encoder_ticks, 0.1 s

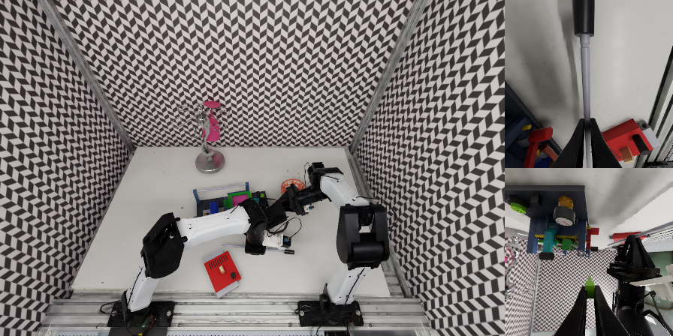R joints 3 102 75 -65 -61 82, 307 -142 153, -7 87 -49, -99 -11 -6, 11. L joints -62 123 101 -66 1 34, 196 -72 55, -1 -5 -100, -99 11 0, 8. Camera -107 -60 880, 63 0 -77, 0 -100 -1
2080,3211,2897,1308,1353,2981,11,1341,3448,3199,1301,2059,2436,8

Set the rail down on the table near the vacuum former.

2080,3211,2897,1308,1353,2981,0,1331,3500,3235,1331,2062,2431,0
